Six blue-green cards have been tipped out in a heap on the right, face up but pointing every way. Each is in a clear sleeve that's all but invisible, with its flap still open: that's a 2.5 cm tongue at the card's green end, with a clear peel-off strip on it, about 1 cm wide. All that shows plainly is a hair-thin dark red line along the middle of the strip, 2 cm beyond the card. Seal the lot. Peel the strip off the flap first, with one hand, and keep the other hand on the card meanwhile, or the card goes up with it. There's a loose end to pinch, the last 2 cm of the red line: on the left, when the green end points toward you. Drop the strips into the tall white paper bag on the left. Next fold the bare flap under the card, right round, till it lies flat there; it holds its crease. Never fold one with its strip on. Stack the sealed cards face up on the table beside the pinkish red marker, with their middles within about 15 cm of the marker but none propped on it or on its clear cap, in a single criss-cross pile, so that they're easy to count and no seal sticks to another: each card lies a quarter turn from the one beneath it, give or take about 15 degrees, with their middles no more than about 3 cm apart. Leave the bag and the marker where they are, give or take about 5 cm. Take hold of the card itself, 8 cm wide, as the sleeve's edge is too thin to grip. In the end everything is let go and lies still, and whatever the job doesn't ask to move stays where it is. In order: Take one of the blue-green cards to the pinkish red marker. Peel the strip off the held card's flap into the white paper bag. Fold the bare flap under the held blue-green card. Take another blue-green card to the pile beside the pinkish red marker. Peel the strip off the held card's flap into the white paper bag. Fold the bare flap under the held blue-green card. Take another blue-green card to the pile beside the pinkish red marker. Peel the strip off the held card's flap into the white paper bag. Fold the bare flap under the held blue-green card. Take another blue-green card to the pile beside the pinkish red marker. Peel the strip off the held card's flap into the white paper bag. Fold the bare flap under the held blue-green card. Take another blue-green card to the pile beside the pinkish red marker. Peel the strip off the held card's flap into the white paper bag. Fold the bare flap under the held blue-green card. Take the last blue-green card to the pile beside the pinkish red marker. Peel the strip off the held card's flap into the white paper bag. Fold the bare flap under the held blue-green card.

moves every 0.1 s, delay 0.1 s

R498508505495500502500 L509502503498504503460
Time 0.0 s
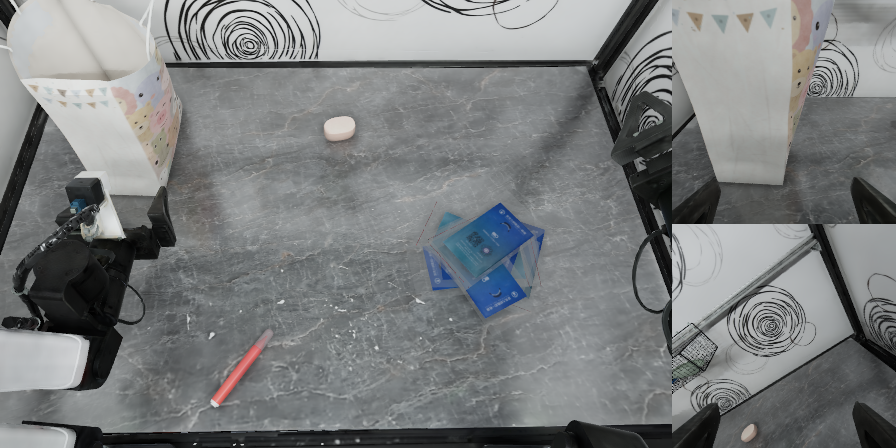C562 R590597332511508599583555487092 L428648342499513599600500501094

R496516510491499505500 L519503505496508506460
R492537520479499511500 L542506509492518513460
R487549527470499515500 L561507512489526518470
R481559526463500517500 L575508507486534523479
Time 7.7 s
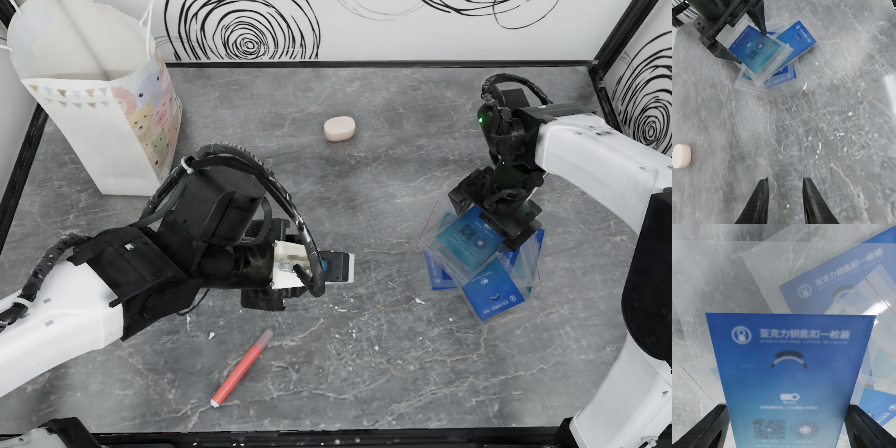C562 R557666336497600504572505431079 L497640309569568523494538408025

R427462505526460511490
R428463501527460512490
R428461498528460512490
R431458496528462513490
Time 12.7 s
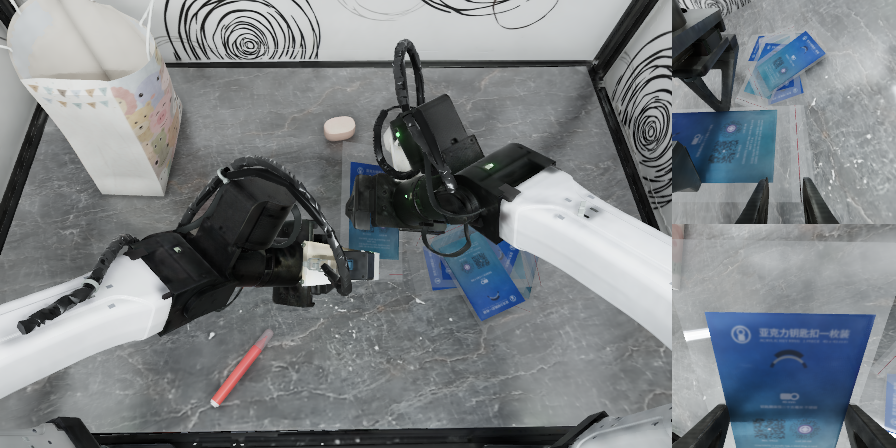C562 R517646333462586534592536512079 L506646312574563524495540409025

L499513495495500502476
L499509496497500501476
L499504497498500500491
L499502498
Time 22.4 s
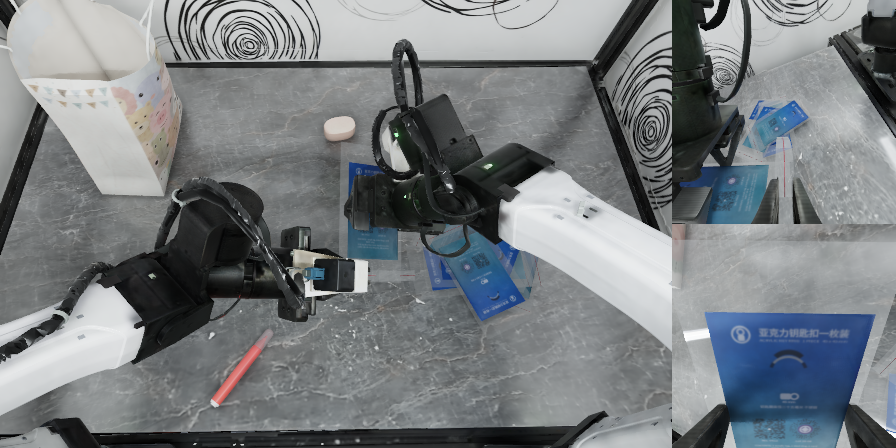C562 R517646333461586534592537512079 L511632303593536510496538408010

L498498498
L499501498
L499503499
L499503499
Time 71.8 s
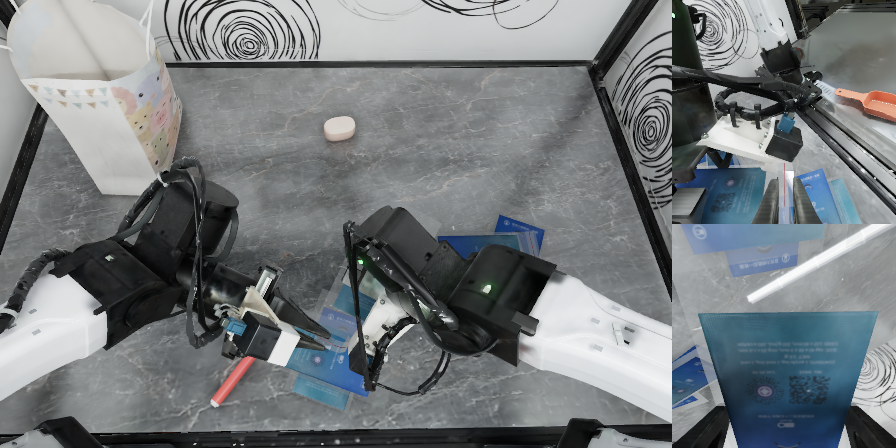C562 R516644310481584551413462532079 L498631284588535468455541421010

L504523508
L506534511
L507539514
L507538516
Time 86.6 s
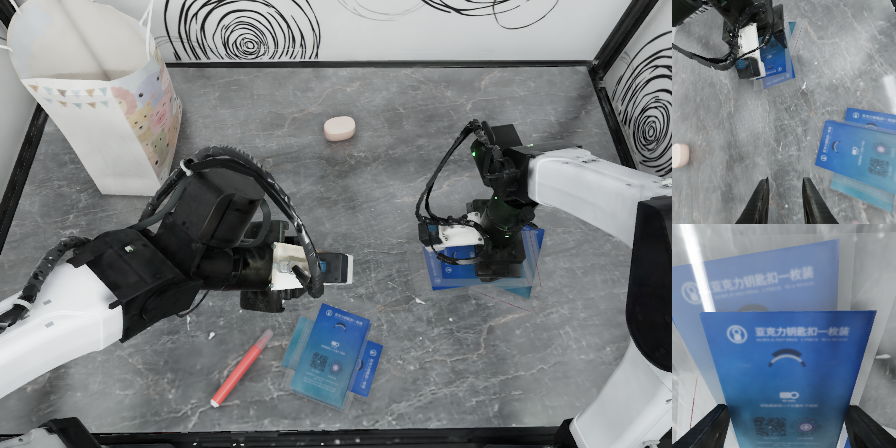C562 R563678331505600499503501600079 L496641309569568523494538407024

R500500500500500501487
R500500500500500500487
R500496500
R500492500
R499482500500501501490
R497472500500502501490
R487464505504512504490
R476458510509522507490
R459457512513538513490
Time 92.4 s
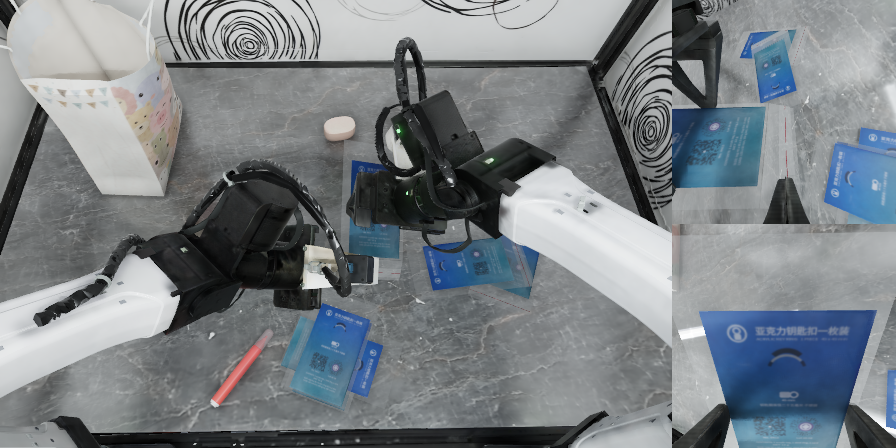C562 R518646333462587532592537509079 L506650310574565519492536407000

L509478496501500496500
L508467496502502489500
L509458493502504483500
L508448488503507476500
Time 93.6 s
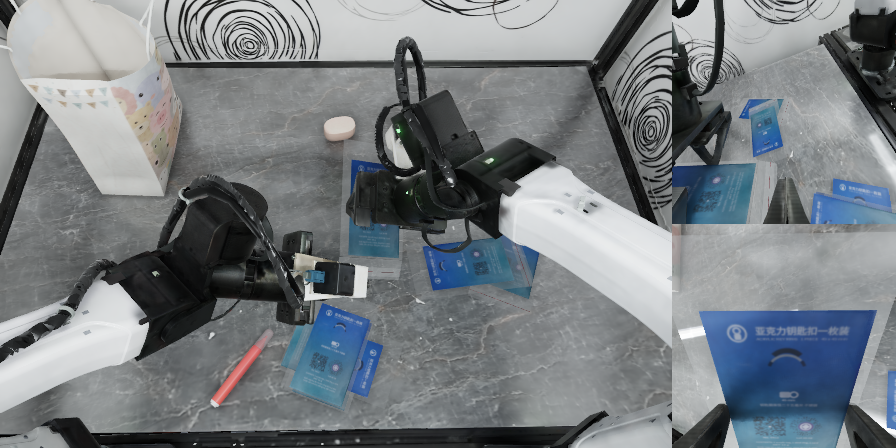C562 R518646333462586533592537509079 L511635301592539505491534407000

L499485504504499496500
L499487504504499497500
L500491502503499498500
L500496502
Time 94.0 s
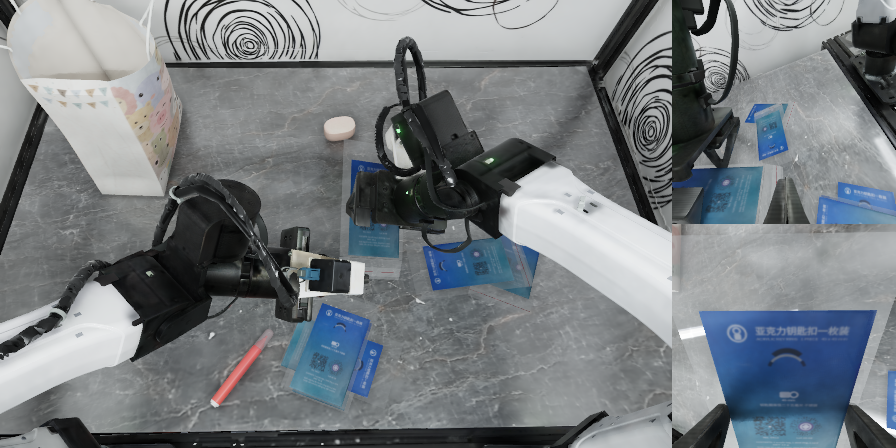C562 R518646333462586533592537509079 L510632302593535507493537408000

L501498501
hold
hold
L497498501500500500524
L494497501500499500524
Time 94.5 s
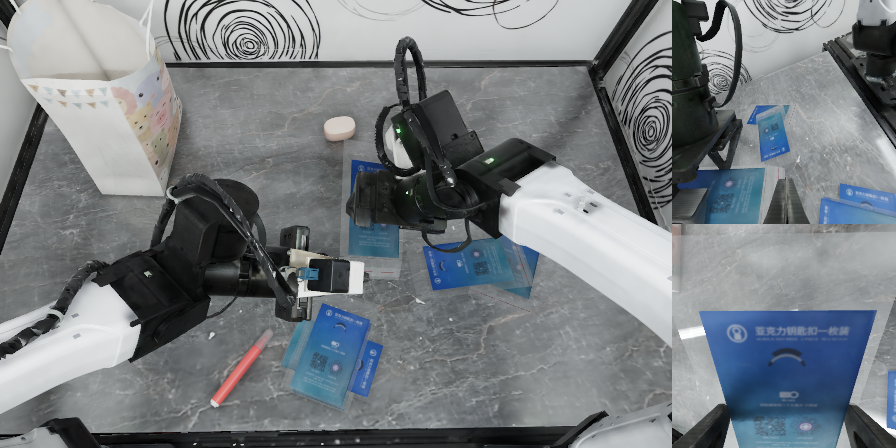C562 R518646333462586533592537509079 L510631302593535507493538408007

L487499502500499503517
L480503501500498506500
L476515505499496514500
L476525508499494520500
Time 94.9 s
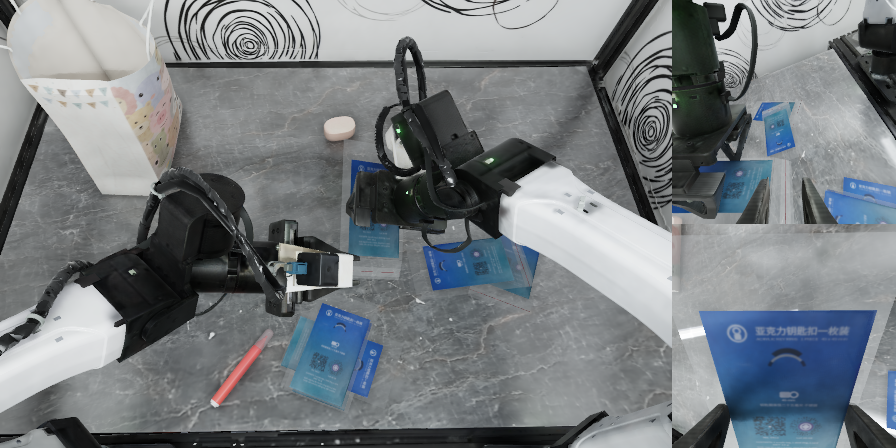C562 R518646333462586533592537509079 L506630304592537511495539408024

L477533512499492525500
L477536515500491528500
L479534514500492525500
L482532511499493521500
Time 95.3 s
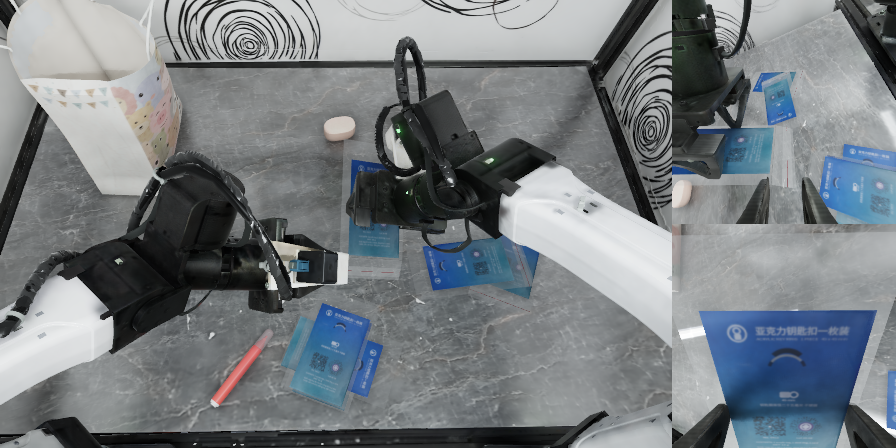C562 R518646333462586533592537509079 L500636308582554519495539408024

L487525506498496515500
L491516503499498510500
L495509502499499507500
L497506502499500505500
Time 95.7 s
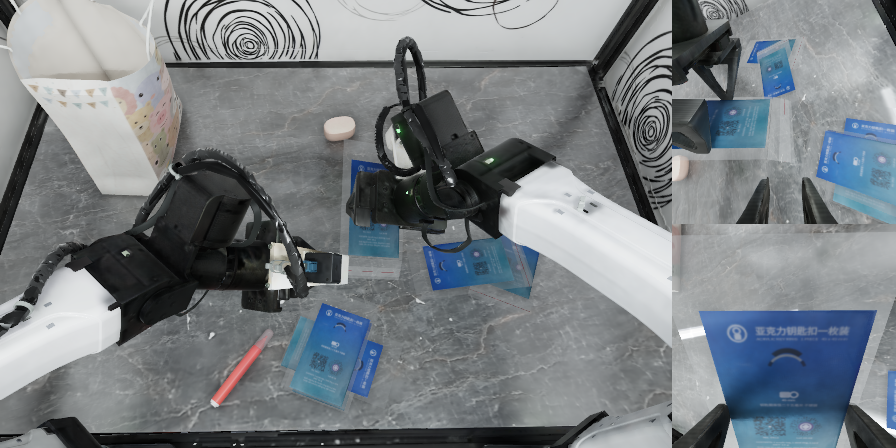C562 R518646333462586533592537509079 L497641308575562521494538408024

L498505502499500504500
L499505501499500503500
L499505501
L499504500
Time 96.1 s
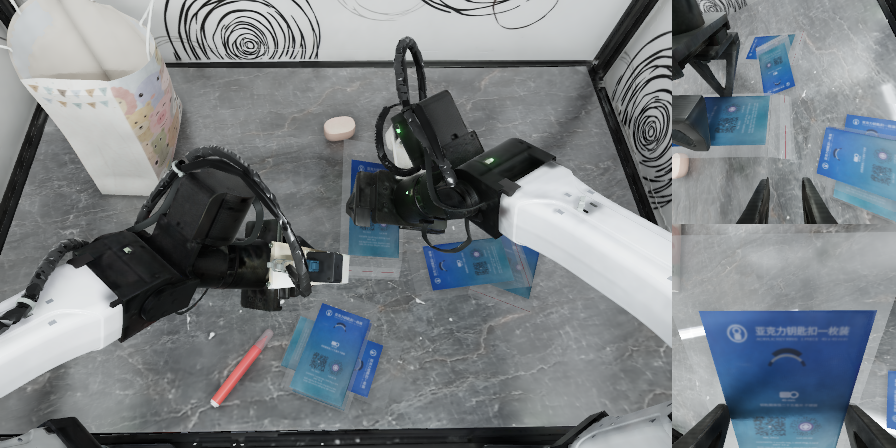C562 R518646333462586533592537509079 L497642309574564521493538408024

hold
hold
hold
hold
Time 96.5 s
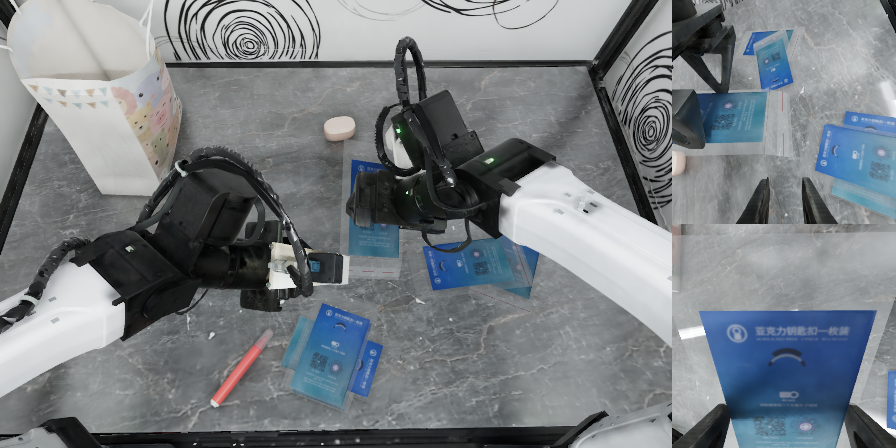C562 R518646333462586533592537509079 L497642309573565521493537407024

L502502501504502500500
L504505502508503501500
L508512505516506502500
L512519507522508502500
L513524506523508502500
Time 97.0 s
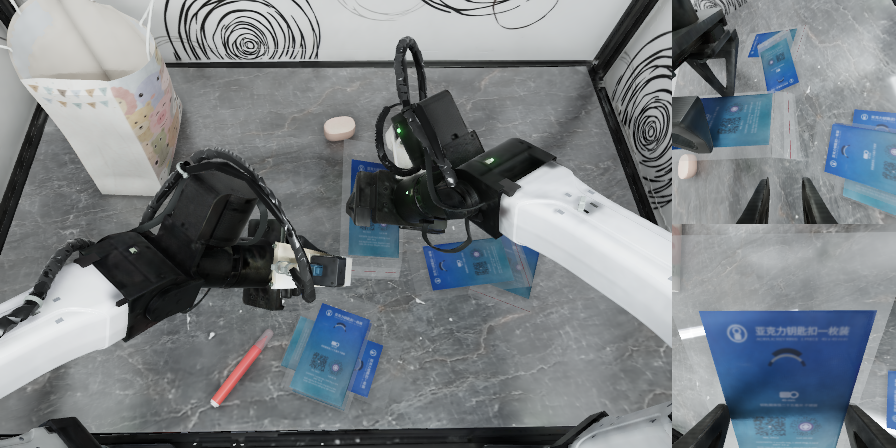C562 R518646333462586533592538509079 L499644310573564525488547413024

L513522508522507502500
L514512510517505500500
L514506510512503498500
L511504507508501498500
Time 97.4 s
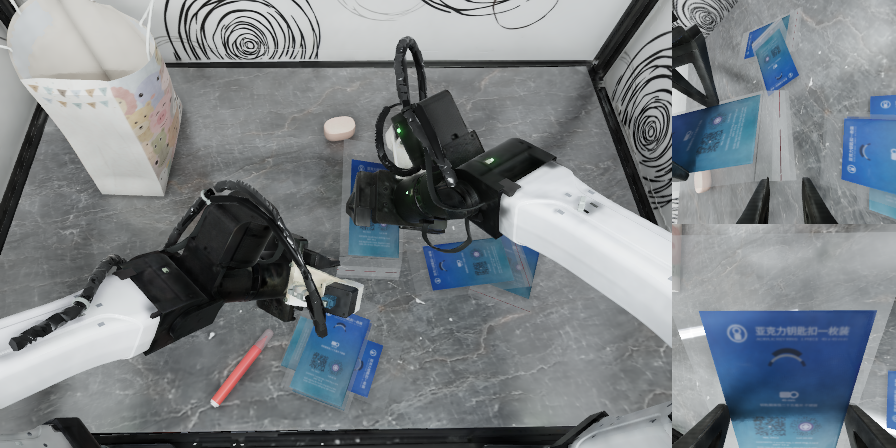C562 R518646333462586533592538509079 L502650312573562529482558421024

L508503504505501498500
L505502501503501498500
L503502499
L502501498
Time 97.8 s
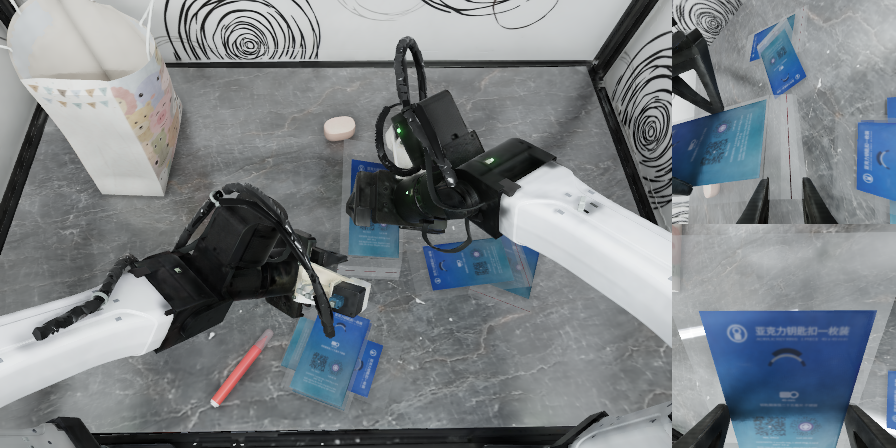C562 R518646333462586533592538509079 L504651314574560531482562424024

L501502498
L501503498
L501502498
L501503497500500499477
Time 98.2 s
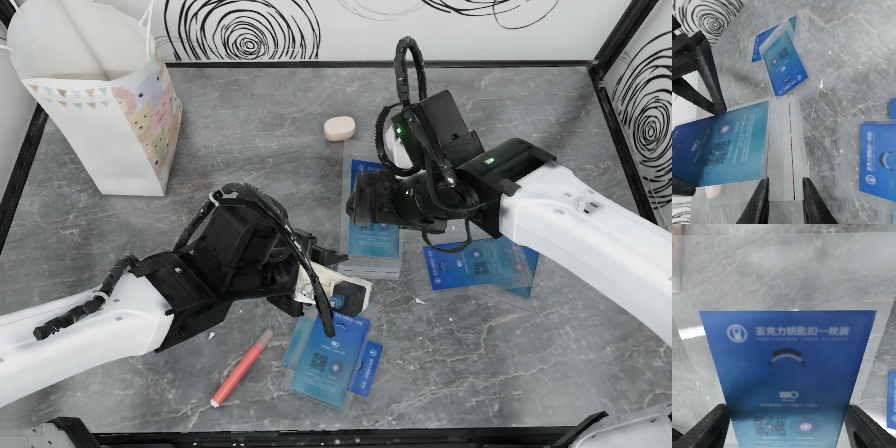C562 R518646333462586533592537509079 L504651314574559532482563424024

L500503498500500500477
R500501498 L501500499501500499491
R500501498 L500500500500500500491
R500501498 L500500500500500500492
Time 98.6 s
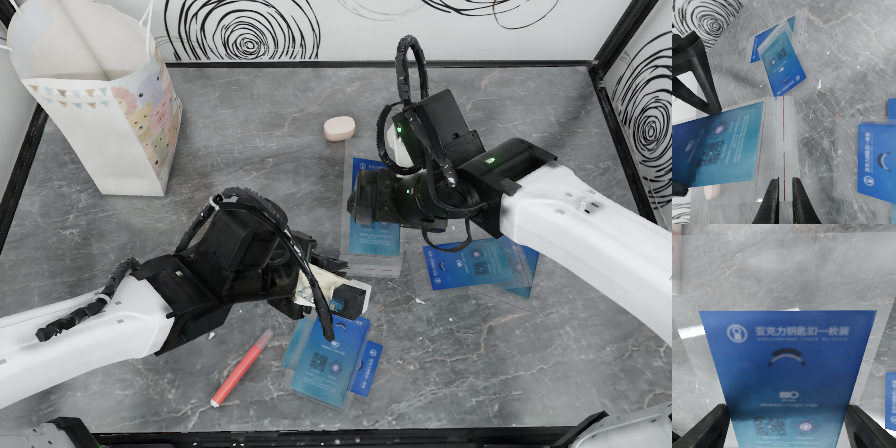C562 R518646334462586534592537508079 L504651314574559531482563425010

R500501498 L501499499497499500492
R500501498 L502497498495498499492
R500501498 L504494497488495499492
L506490495483493498492
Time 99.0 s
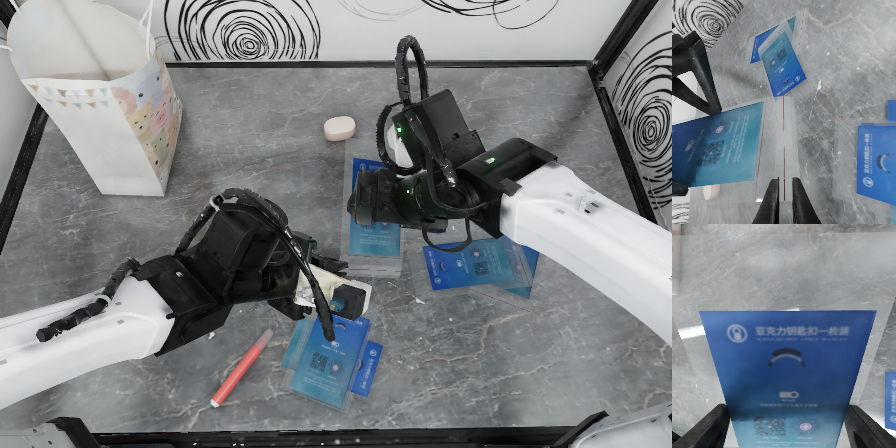C562 R518646333463587533593537508079 L504651313574560531483561423010

L508486494478492498492
L508484493477492497492
L507482492480494495492
R500502499 L507480491483496492492
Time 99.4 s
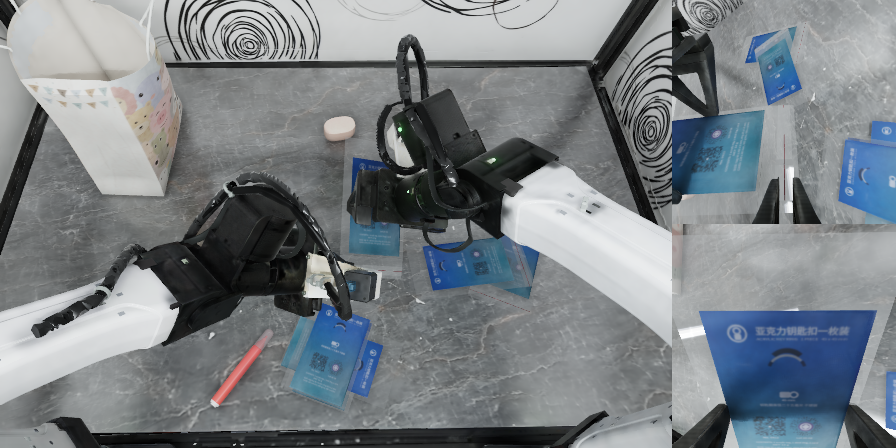C562 R518645333461586533592538509079 L507648311573564525490546412010

R501503500 L507473487488501487492
R502503501 L507464484492505481492
R502502503 L507455480495509475492
R502501504 L505452477496511472491
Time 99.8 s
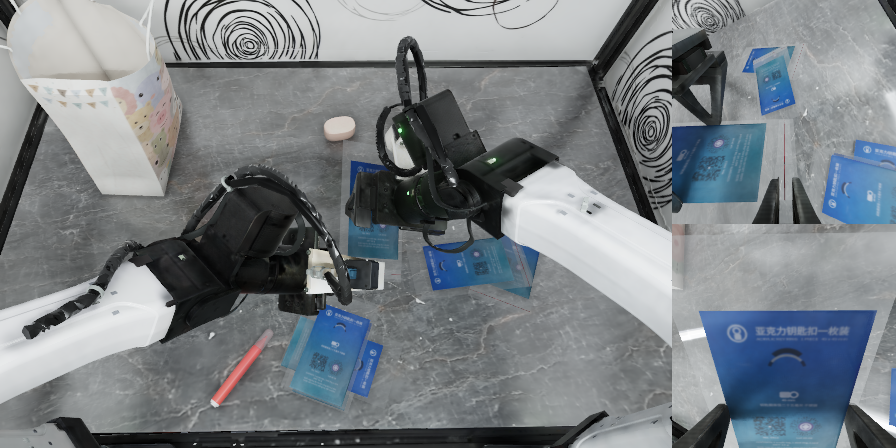C562 R517646332461586532592539509079 L509643308581555518494539408010

R501501503 L504461481497510476492
R500501502 L504468485497509481492
R500501502 L503476490498506487492
L500482494499504492492
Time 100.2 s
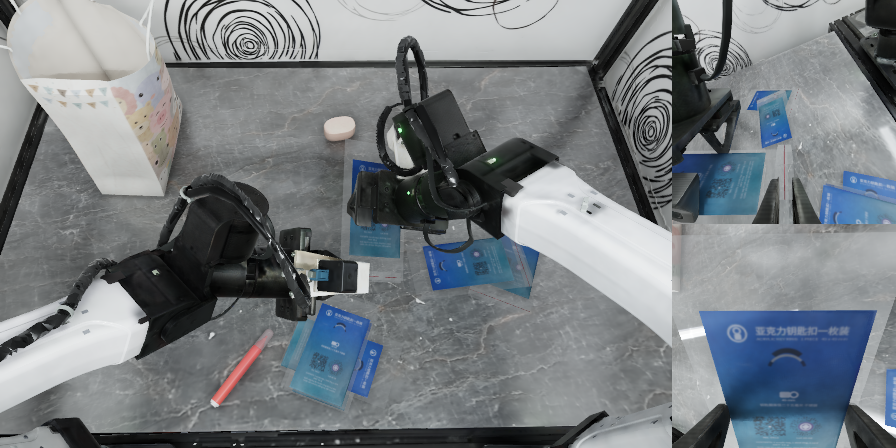C562 R518646333462586533592537509079 L510635303591539510494538408010

L499487496499503495491
L497491497499502497491
L497493498
L497493498
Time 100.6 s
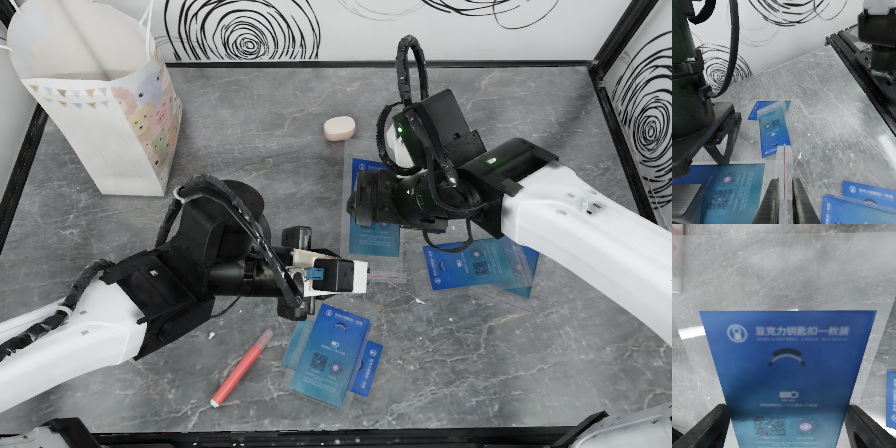C562 R518646333462586533592538509079 L510633303593537509494538408010

R500502499 L497494498
L498496498
hold
L499502500
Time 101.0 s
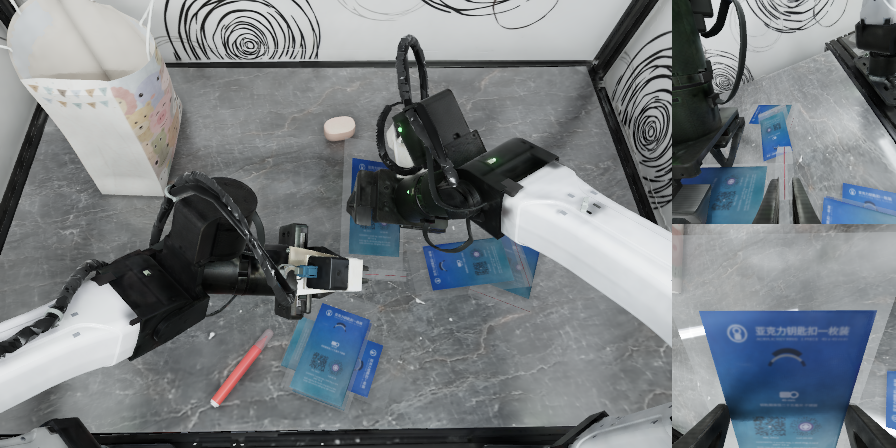C562 R518646333462586533592538509079 L510631303594535508494538408010

L499503500
L500503500
L500502500
hold
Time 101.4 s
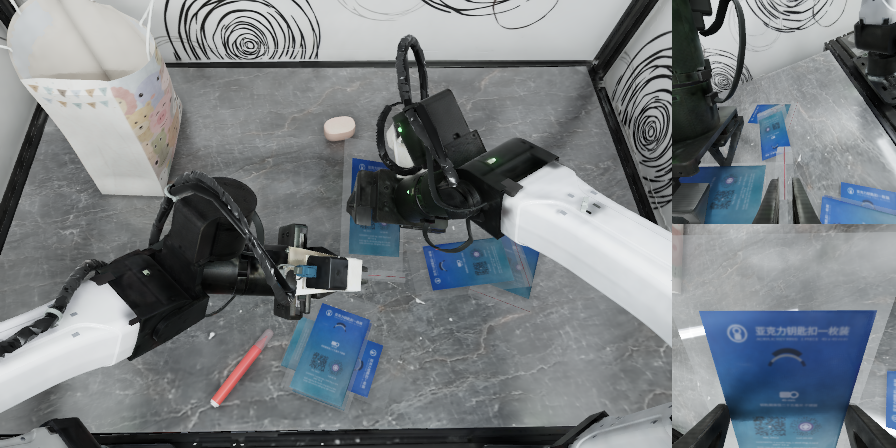C562 R518646333462586533592538509079 L510631302593535508493538408010

hold
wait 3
L501505503
L501510505
L502522509
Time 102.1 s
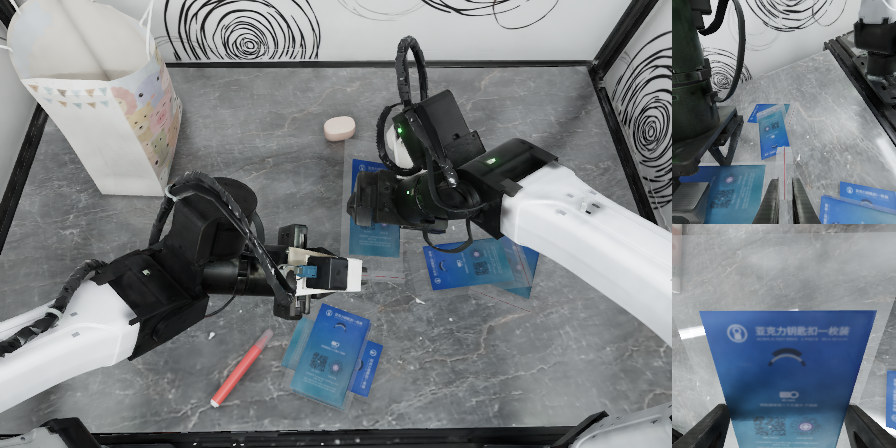C562 R518646333462586533592538509079 L510632303593536508493537407010

L502532513
L501538515
L500536515503501498491
L499527514505501496491
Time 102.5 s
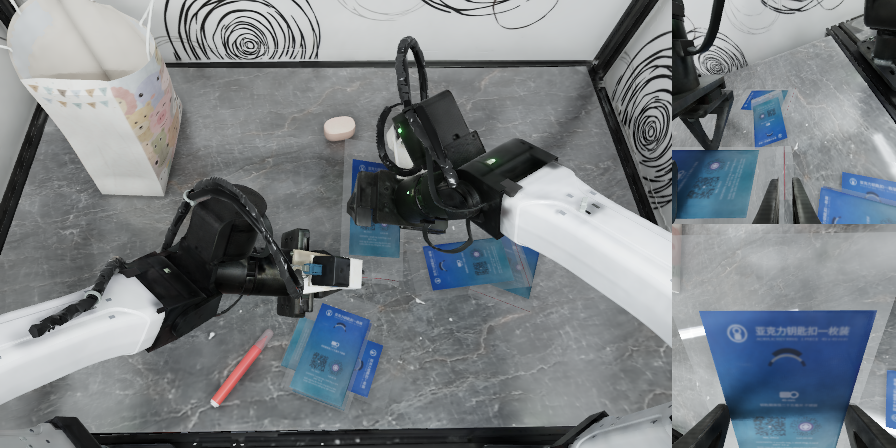C562 R518646333462586533592538509079 L509645307592539508494533406010

L497520513506502496491
L496514511506502496491
L496512510506502496491
L495513508505502497491
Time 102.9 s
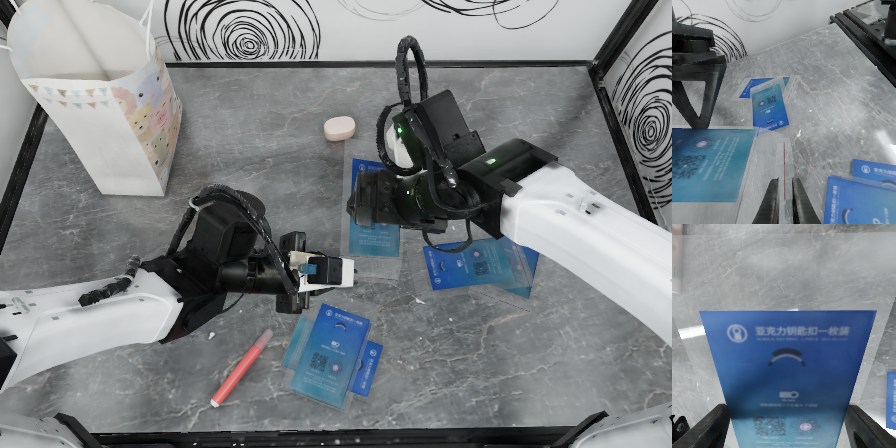C562 R518646333462586533592538509079 L508652310592537509495534406010

L495515507504502498491
L495513507503502498491
L496511507503502498491
L497505510503502498491
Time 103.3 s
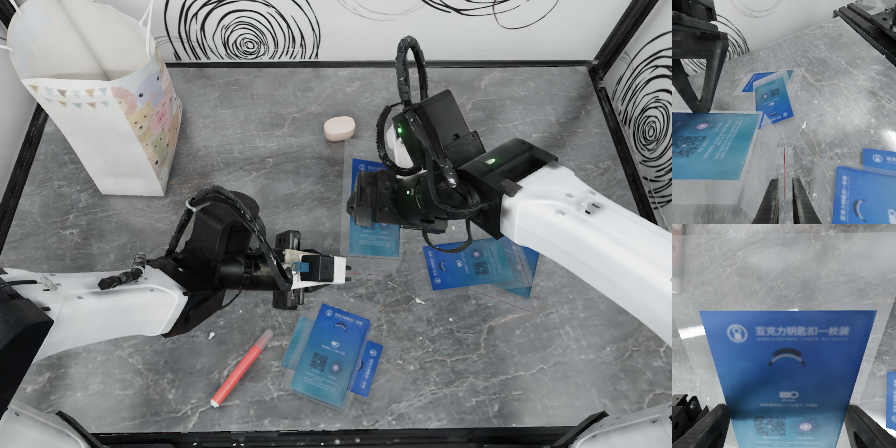C562 R518646333462586533592538509079 L506656313593537509495535406010

L499501512503502499491
L501496515503502499491
L503491518503503499491
L504491516503502499491
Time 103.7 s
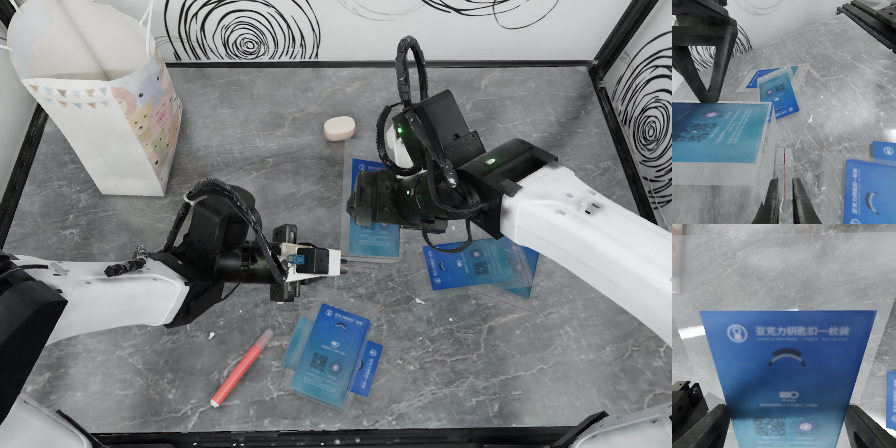C562 R518646333462586533592538509079 L505656318593536510496536407010

L503493512
L504494505
L505493501
L505493500
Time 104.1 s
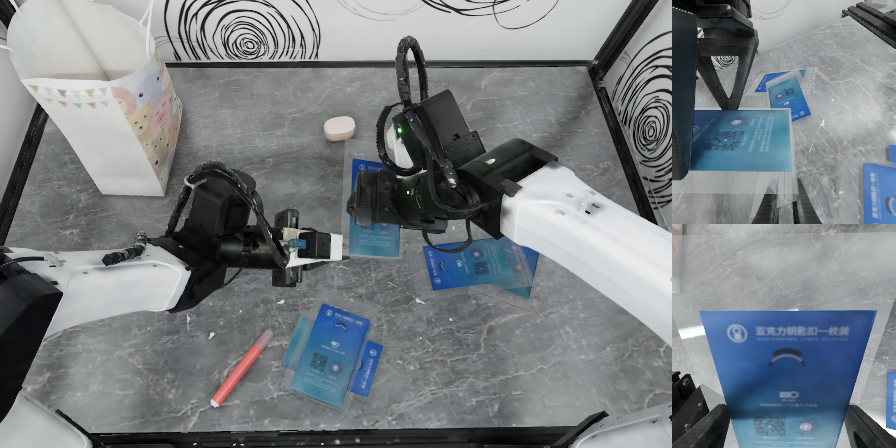C562 R518646333462586533592538509079 L506654320593536510496537407010

L505492499
L504492500
L504491500
L504491501502502499491
